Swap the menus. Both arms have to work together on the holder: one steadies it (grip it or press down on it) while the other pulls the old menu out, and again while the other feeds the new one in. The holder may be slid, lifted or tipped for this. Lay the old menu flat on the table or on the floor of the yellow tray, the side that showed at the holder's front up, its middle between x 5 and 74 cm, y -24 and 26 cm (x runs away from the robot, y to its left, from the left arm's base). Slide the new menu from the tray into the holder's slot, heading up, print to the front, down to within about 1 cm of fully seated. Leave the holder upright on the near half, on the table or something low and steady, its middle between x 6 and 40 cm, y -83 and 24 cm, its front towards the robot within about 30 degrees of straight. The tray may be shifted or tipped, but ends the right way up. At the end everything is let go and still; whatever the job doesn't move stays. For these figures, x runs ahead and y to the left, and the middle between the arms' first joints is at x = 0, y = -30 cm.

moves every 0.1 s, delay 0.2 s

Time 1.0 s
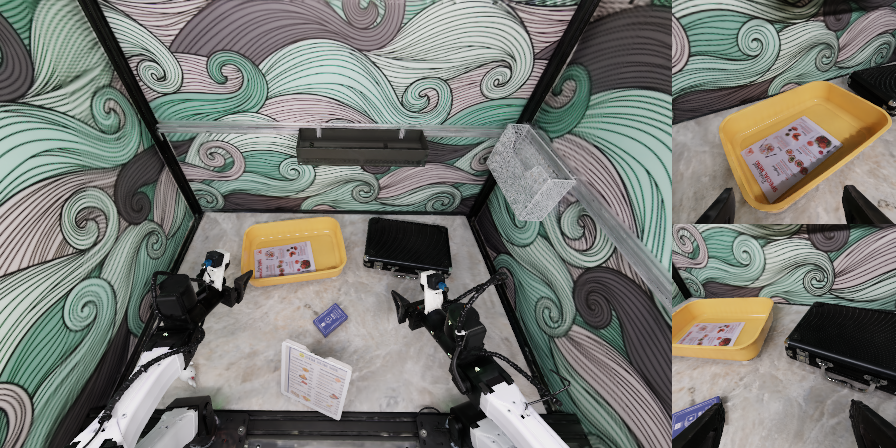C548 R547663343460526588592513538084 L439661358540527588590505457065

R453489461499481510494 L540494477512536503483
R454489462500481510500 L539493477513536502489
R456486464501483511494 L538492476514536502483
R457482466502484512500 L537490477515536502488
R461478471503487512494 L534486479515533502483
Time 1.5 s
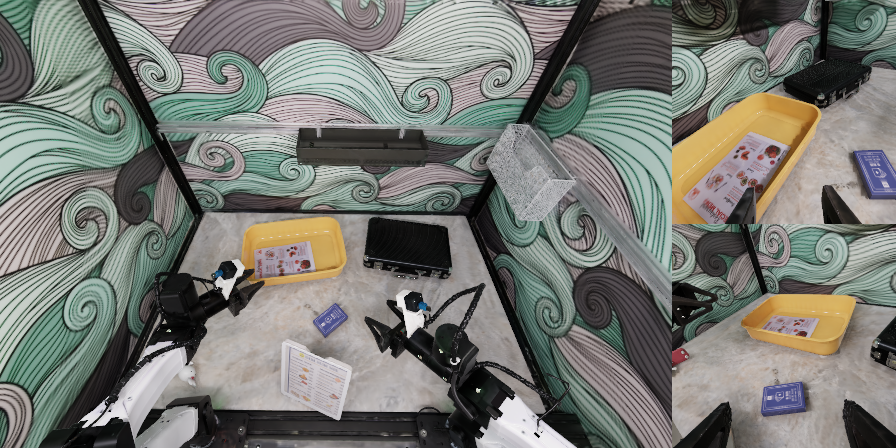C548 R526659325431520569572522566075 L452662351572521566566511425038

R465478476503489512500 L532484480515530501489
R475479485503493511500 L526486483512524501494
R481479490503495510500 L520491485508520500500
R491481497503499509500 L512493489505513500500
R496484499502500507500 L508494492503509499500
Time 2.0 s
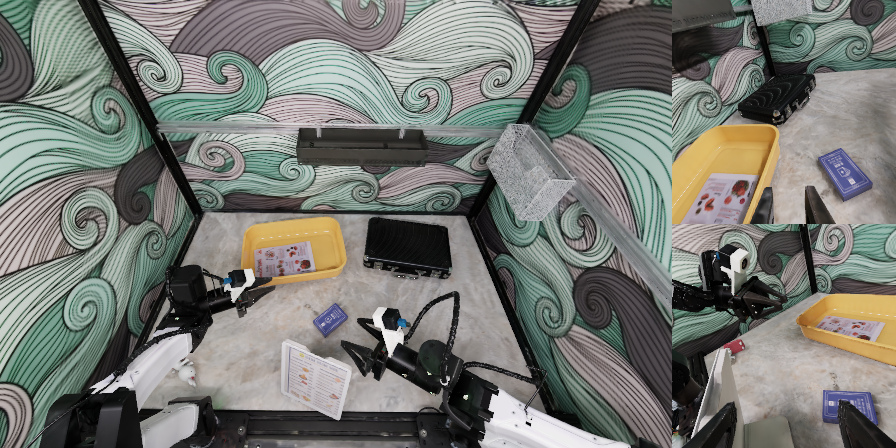C548 R511657313416513553554527579069 L462661346589516543540522411019

R499486502502502506500 L505496493502506499500
R500489502501502504500 L505496495501505499500
R500490502501502504500 L504496496501504499500
R500491502501501503500 L504496496500504499500
R500492501501501503500 L503497497500503499500
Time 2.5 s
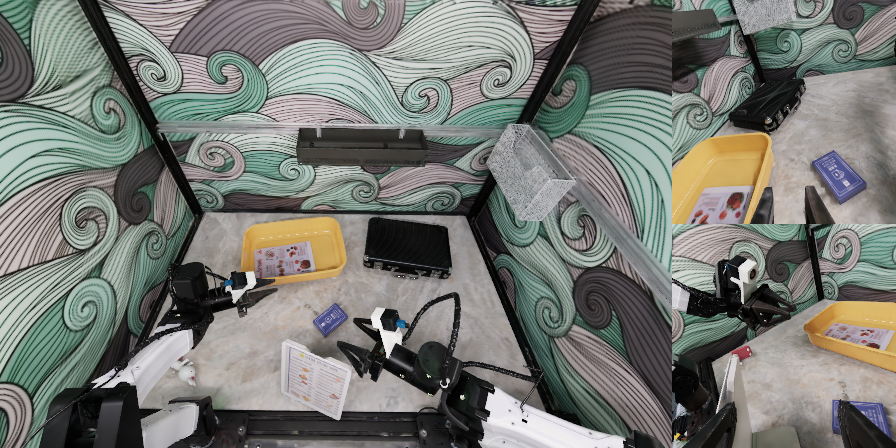C548 R509654312415508551552528581069 L464660344592515536532526409019

R500494501 L503497498
R500495501
R500497500
R499498500
hold
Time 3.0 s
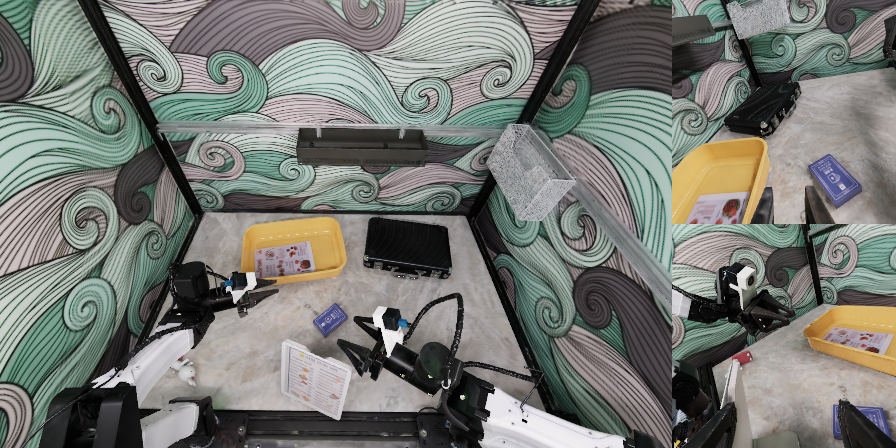C548 R509652312415506552552529581069 L465659343593514533529526408019

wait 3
R495496486500501500500
R491493472500502499500
R492492471
R499507481499506497500
R504521489498509496500
R505536491498508495495
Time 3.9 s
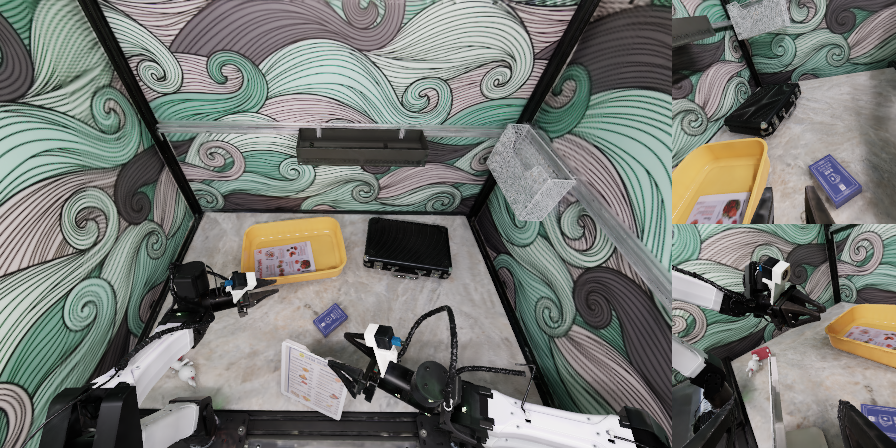C548 R503650301412505547546529584069 L465659343593514533529526408019

R506544493498506495495
R508543500498507495500
R507533501498505497495
R506523499499503499495
R505518499
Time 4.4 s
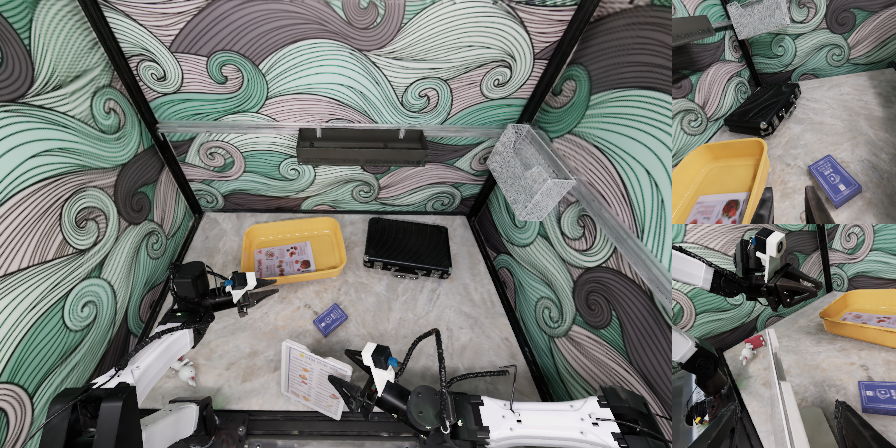C548 R504659297415509551552528581064 L465659343593514533529526408019

R505519499499502499495
R505519499499501498495
R505519499
R505519499499501497500
R505517499499501497500
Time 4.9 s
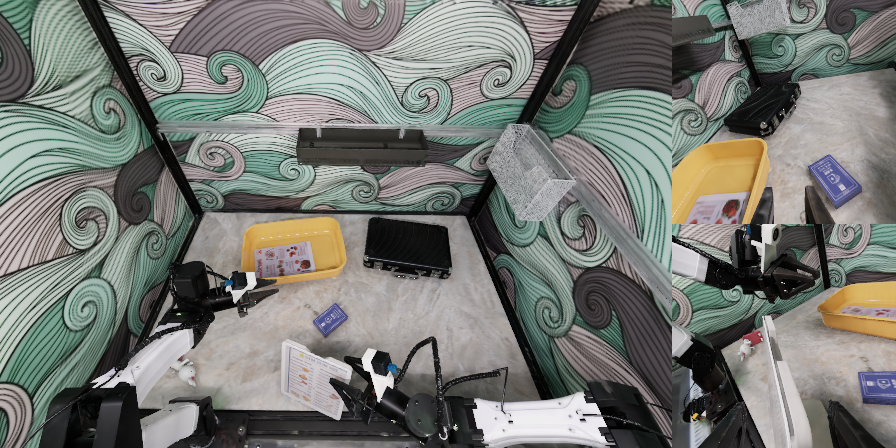C548 R504664295415509553553529580055 L465659343593514533529526408019

R505518499499501497495
R505518499500501498495
R504518500
R505515501
R505509501
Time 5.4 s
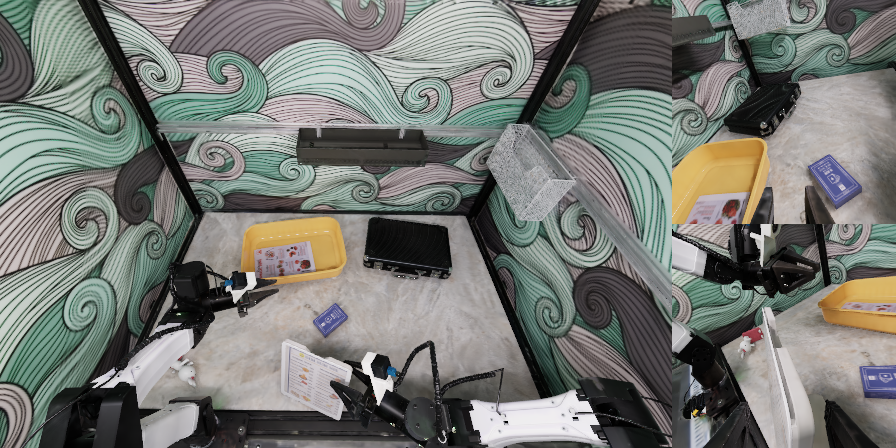C548 R504667294415510552553529580051 L465659343593514533529526408019

R505509501
R505509501
R505510501
R505509501
R503505501
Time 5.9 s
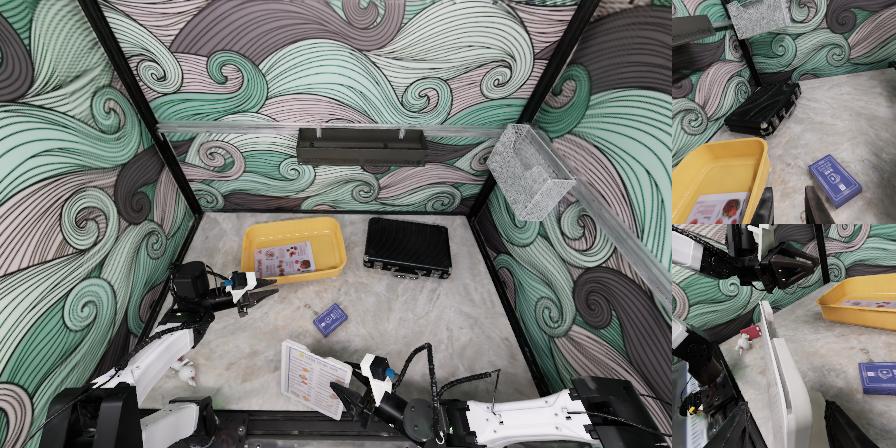C548 R504669294416511553553529579051 L465659343593514534529526408019

R502502501
R501502500
R500502500
R500503501
R500502500
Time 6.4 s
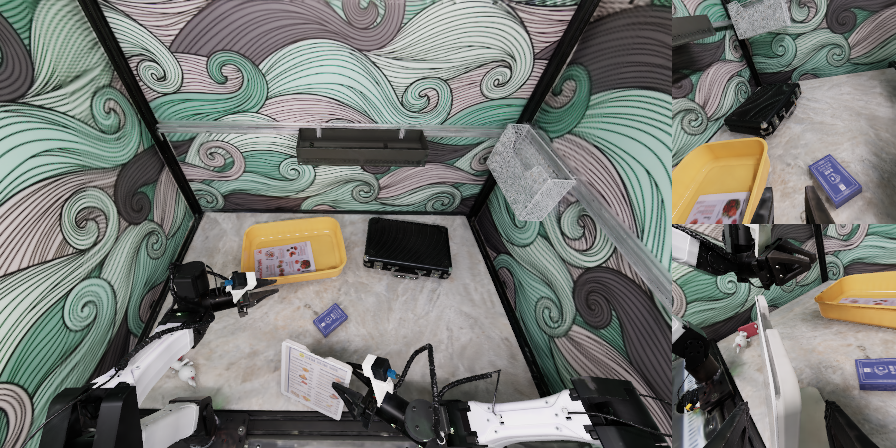C548 R505670294416511553554529579051 L465659343593514534529526408019

R500503500
R500502500
R500502500
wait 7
R498502499500500500487
R495505497500500500487
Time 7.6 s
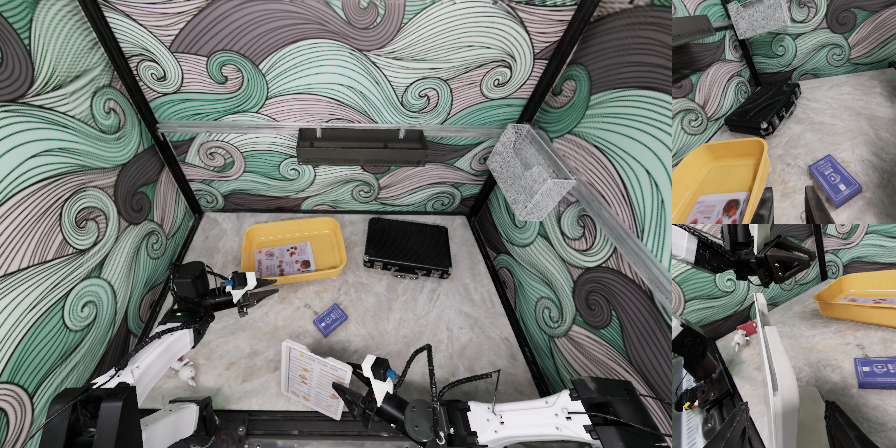C548 R505671294416512553554528579051 L465659343593514534529526408019

R496503497500500501460
R497499498500500502461
R500495501500501503480
R501499502501501500487
R501499502501501500487
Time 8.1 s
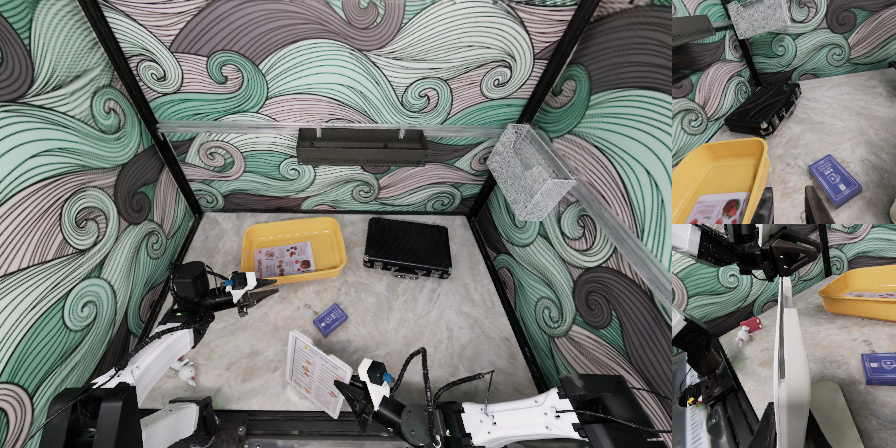C548 R503672293415513551553529580014 L465659343593514534529526408019

R501499503501501500487
R501486511
R501473520
R503460533502500496490
R500449538503496494490
R502446535504490490490
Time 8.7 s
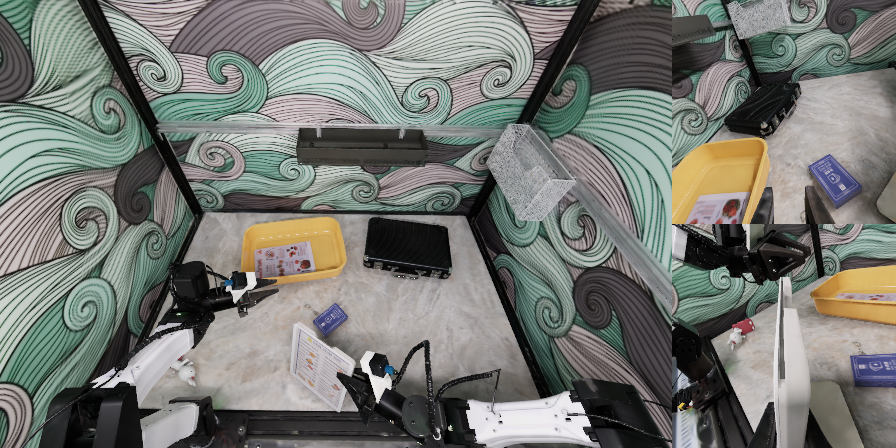C548 R506671298418516555557527577014 L465659343593514534529526408019

R505446528505485486490
R508450519506481483490
R509454513507478481490
R511458510508477480490
R513461509508478480490
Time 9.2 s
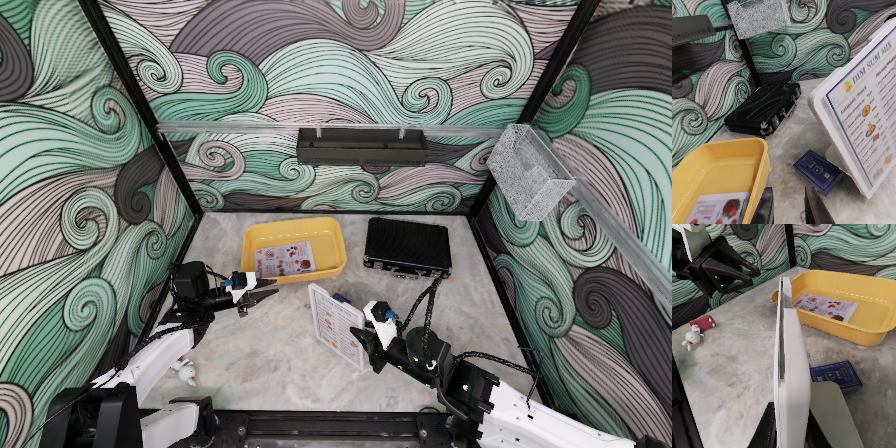C548 R514659318425535557564514575014 L465659343593514534529526408019

R515463508509478480490
R517463508510478480490
R518466509511479480490
R519469509511479480490
R519474507511480479490
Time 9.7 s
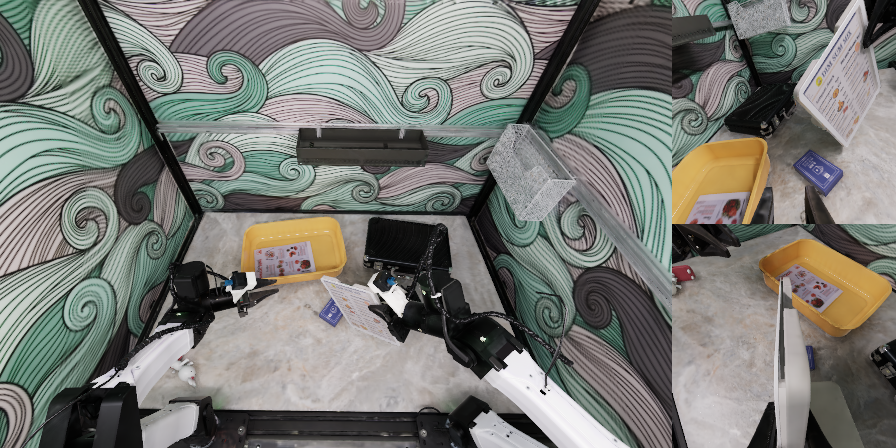C548 R523653327432557547556497583014 L465659343593514534529526408019

R519478507511480479490
R518481506511481479490
R519484508511482478490
R518487509512484477490 L520502498502506501500
R518490510512485476490 L539504495504512501500
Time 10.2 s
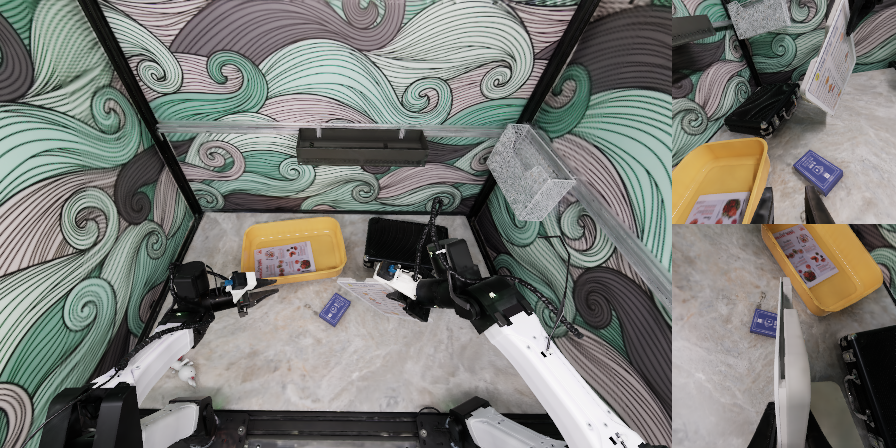C548 R535649333447575539535478591014 L465659343593514534529526408019

R516493510512486476490 L554506495505516501500
R514495510512487476490 L556504499506515501500
R510497510512487476490 L556500502509514501500
R506498510512487475490 L556498503510514500500
R502498510512489478490 L556500503510514500500
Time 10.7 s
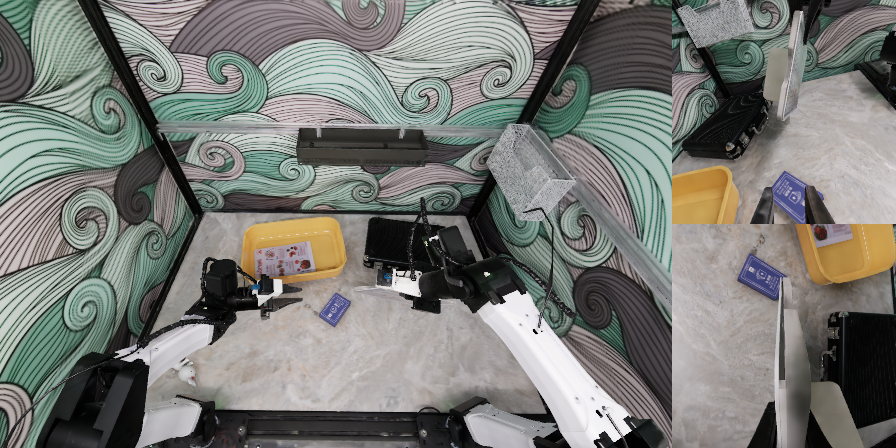C548 R542652335468587536512466593014 L483663338598515513509527404019

R500497511512491480490 L556502502510514500500
R500494511512493484490 L551503503509513500500
R500494511510495488490 L546503504509511500500
R500493511509497492490 L536503507506506500500
R500492510507499496490 L529505507504502500500
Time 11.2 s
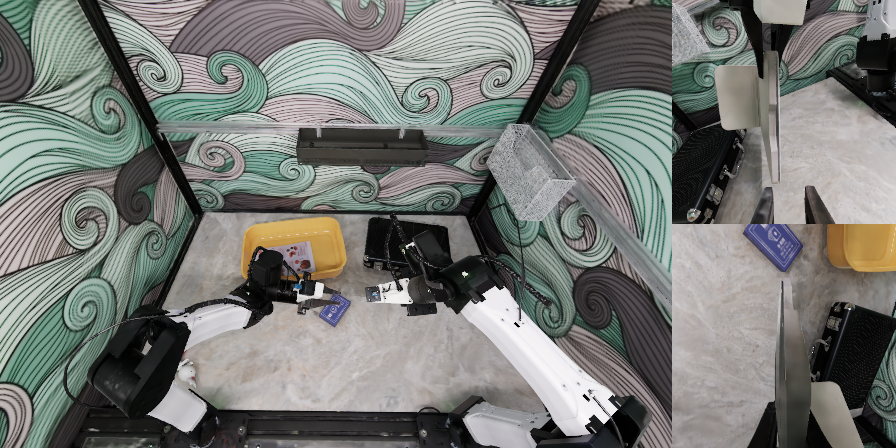C548 R543656335485591538489460591014 L507664337598516492487534407019

R499491509507499498490 L524506508
R498491508506499499490 L523506510
R498491508506499499490 L516504510
R498491508506499499490 L509502509
R497491508506499500490 L503502507
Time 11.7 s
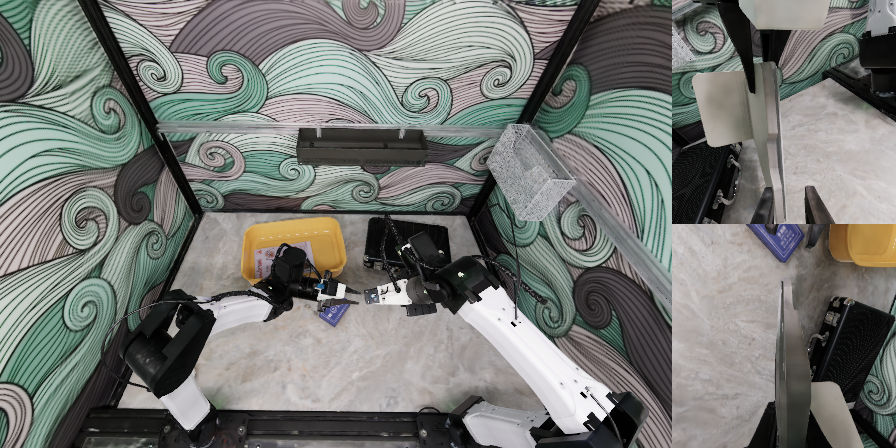C548 R543656336489591540486459590014 L518665337598517488482538409019

R497492507505499500490 L502501506
R498493505503499501490 L502502505
R499494503 L502502505
R499495502 L501502504
R499495501 L501501503
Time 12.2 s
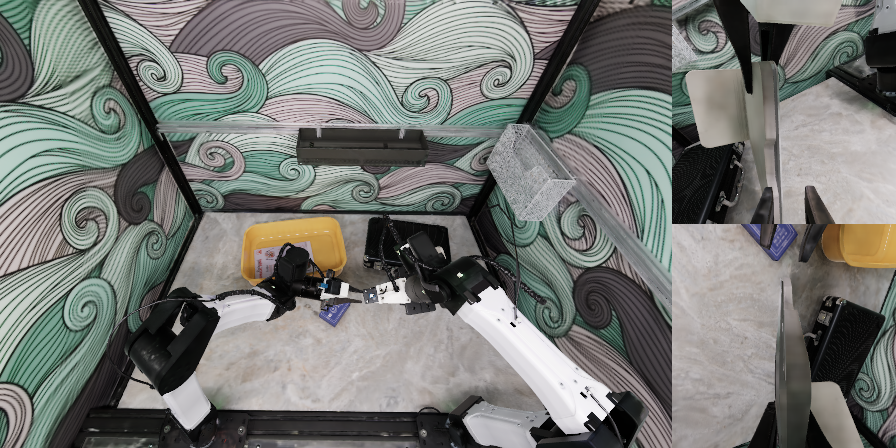C548 R543656338490590543484456588014 L519665338598517489483538409019

R499496501 L500499502
hold
hold
hold
hold
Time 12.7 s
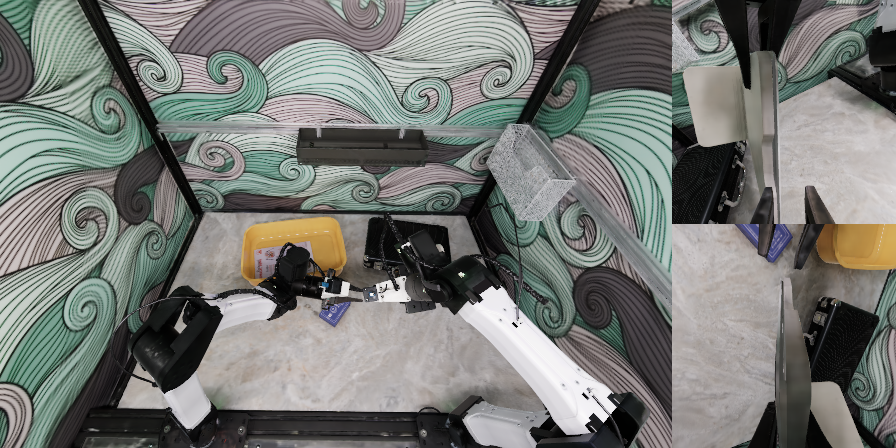C548 R542654338489589544484455588014 L520665339598516489484539409019

L506500499
L511500498500499499500
L514500498
L514501497
L512500499
L511500501
L509500500
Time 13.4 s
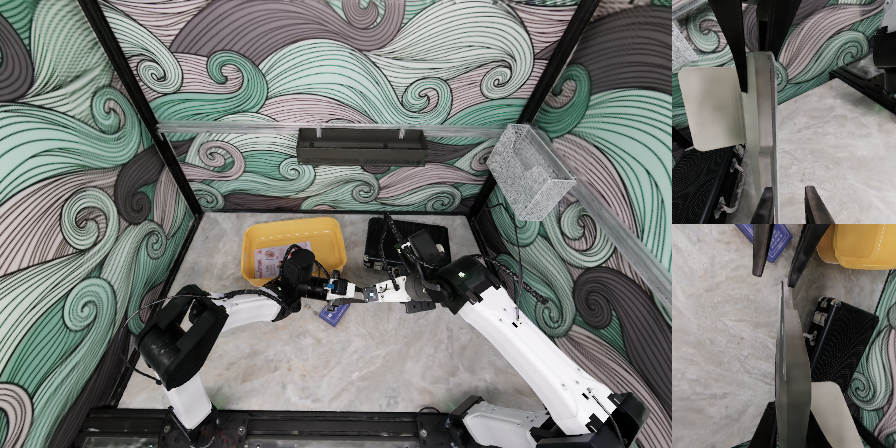C548 R542654338489589544484455588014 L523666339598516490484538409019

L509501500
L509501499
L508500499
L505500499
L504500499
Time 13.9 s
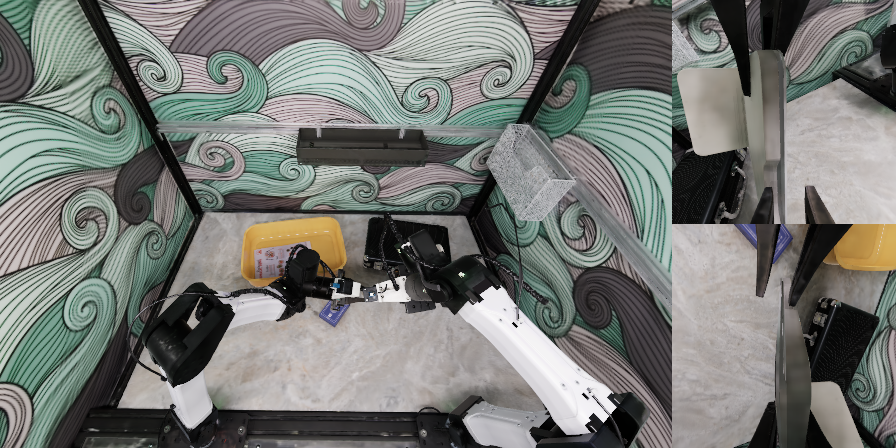C548 R542654338489589544484455588014 L526666339598516490485539409019

L503500499
L503499498
L503500498
L503499499
L502499499
L502499499
L501499499
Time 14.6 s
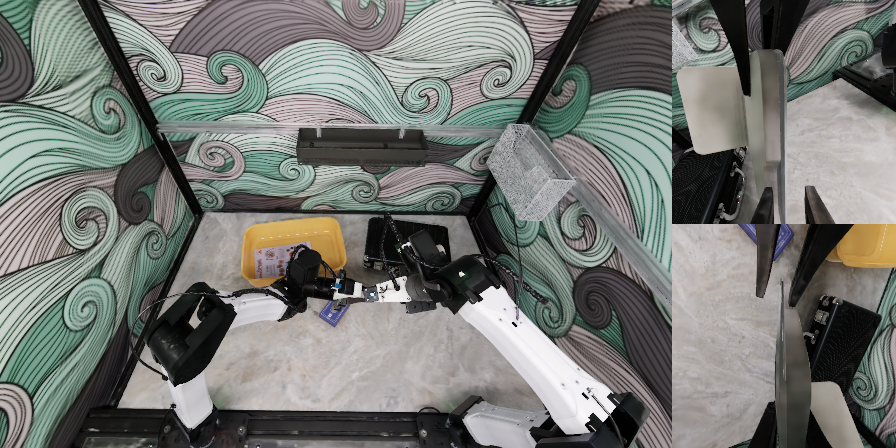C548 R543654338490589544485455588014 L527666339598516491485538409019

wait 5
L502501495
L503504490
L503506487
R498500500 L502509485
R497499501 L499510487
R497499502 L497510489
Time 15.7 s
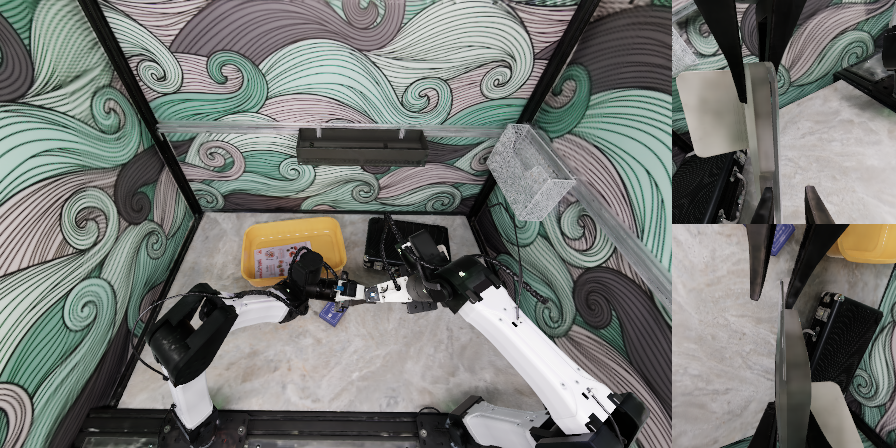C548 R544655338491590543485456588014 L529666338598515491486540410019

R496498503 L494509489497501501500
R497498503 L491508489497501502500
R497498503 L488508489497501502500
R498498503 L485507488496502503500
R498498503 L480506488496502503500
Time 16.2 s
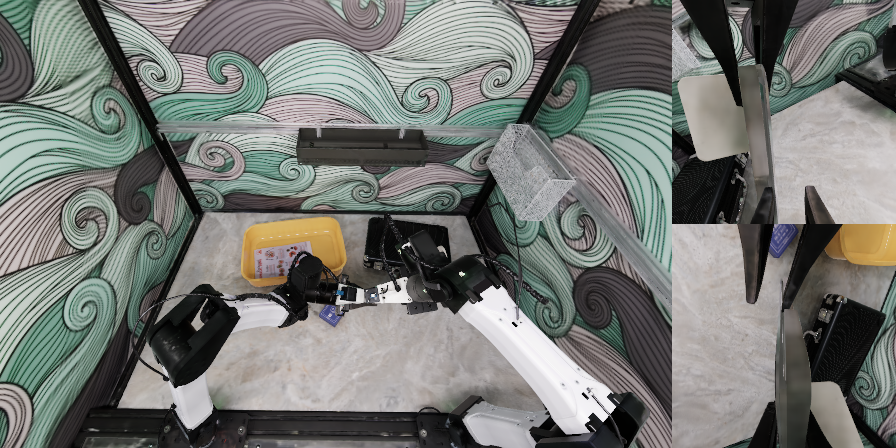C548 R544655337491590542484457589014 L529666337599513492487542410019

R500498504 L475505489496502503500
R501498504503501499490 L471504489496502503500
R505499503502502498490 L468504487496503503500
R508500502501503496490 L466504486495504504500
R510501500501503496490 L465504485495505504500
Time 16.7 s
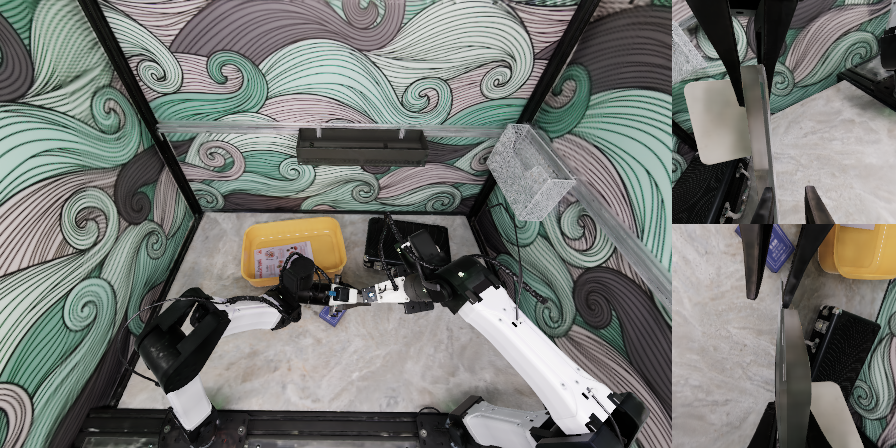C548 R540654338485589543484455588014 L524665337599512495490543410019

R509502499500503496490 L471504488496500501512
R508502499500502496490 L477505491497496499512
R506503497499501497490 L487505497499490496526
R505503496498501498490 L494501504501484493520
R504503496 L504501507502482492511
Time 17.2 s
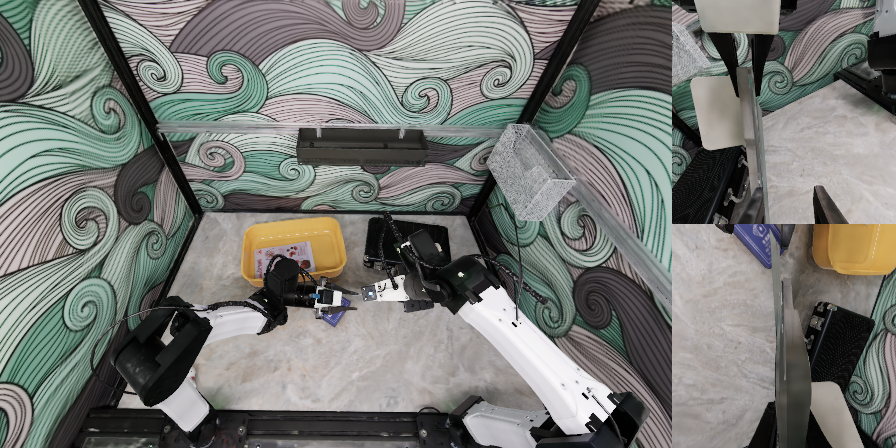C548 R541654339487588545485453587014 L516664335599512496491543410034

R501503494 L511501510503483492500
R501503494 L511504513502484494500
R501503494 L504506513500487496500
R501503495 L501504512500490498500
R500502496 L501504510499493499500
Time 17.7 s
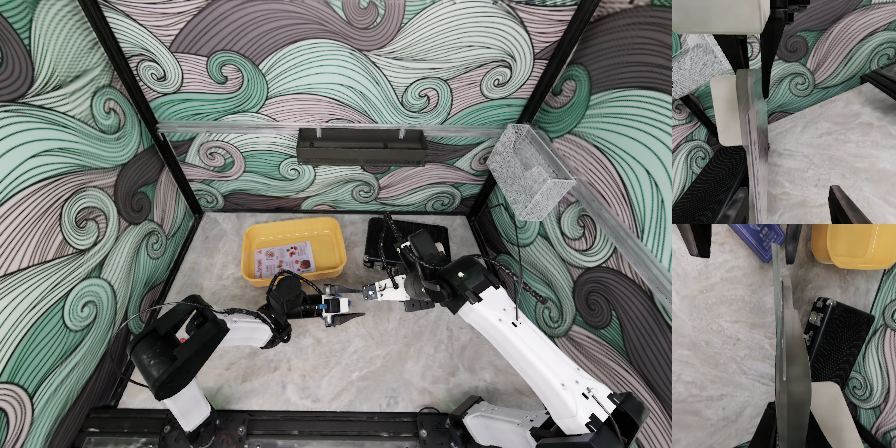C548 R542654339489588546485453587014 L521665335599503511508546412049

R499502497 L502505509498495500500
R499501498 L504505508498497501500
R499501499 L504503508499497501500
R499500499 L502503507
L500505507498498502487
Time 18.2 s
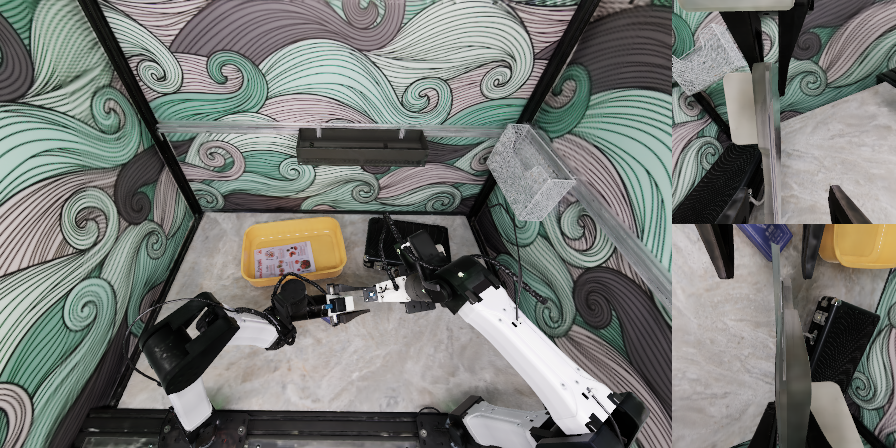C548 R542654338490589544485455588014 L523665337599501516514546412049

L499506508498498502487
L498507507498498502476
L496508505497498502483
L495509504497498503491
L495508504497498503500
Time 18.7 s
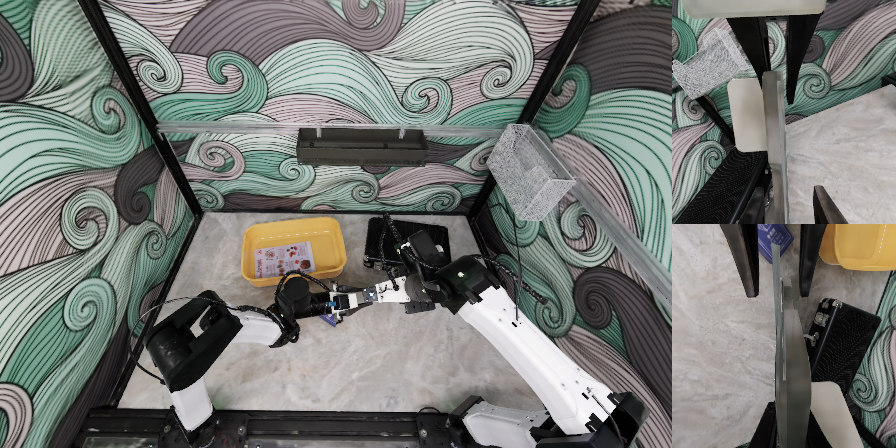C548 R542654338489589543485455588014 L525664338599499516514547413030

L495508504497498503500
L495507504497498502500
L496506503498498502479
L497505501498499501479
L497504501499499501494
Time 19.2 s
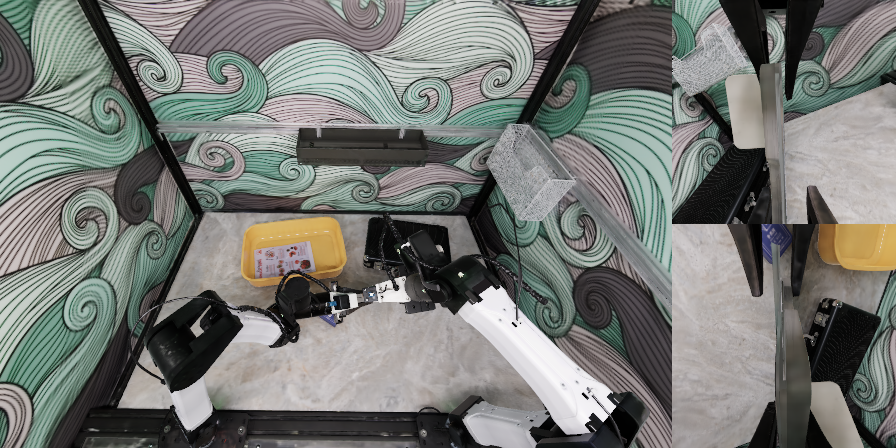C548 R542654338489589543485455588014 L525665339599501516514546412014

L497504500
L497504500
L497504499
L498504500
L498504500
L498504500
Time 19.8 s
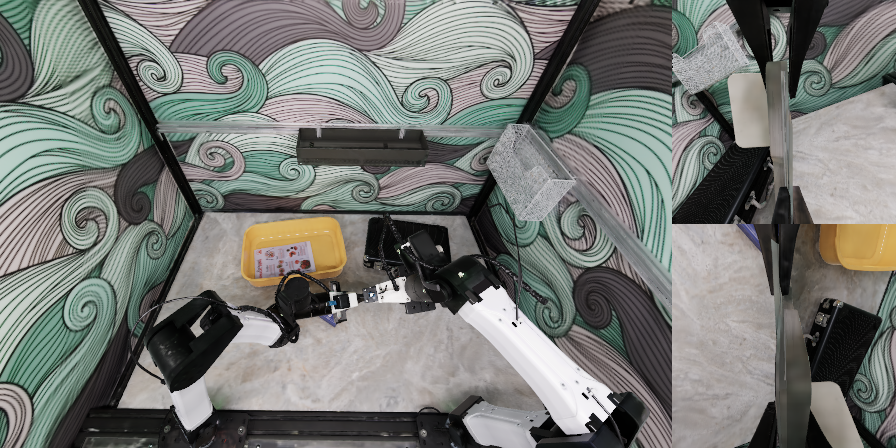C548 R542654338489590543484456588014 L525665339599500517515546412000

L498504500
L499504501
L500504501
L500504501
L500504501
L500504500
L500504500
L500504500
L500504500
L500504500
L492500498
L484496496
L471494492
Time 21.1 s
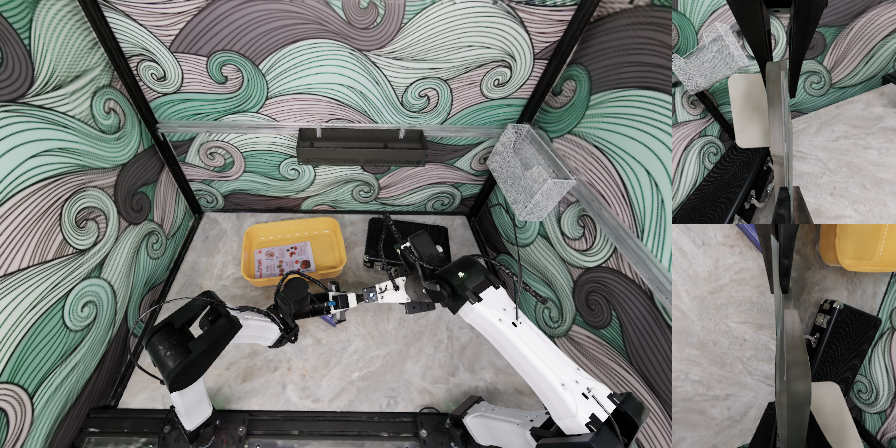C548 R542654338488590543484456588014 L524665339599500517515546412000

L463494489
L457492487
L455491486
L454489485
L455487484499502498500
